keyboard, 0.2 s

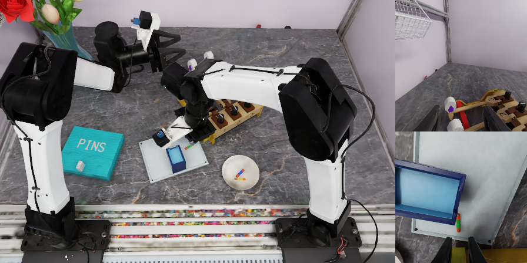R -8 662 369, -11 99 -6, -54 -1 84, 19. L -46 520 585, 96 -3 28, 28 -1 -96, 50. Camera 709, 1 86 51, 100 -1 0

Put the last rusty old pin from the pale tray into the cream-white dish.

R> s1 x1
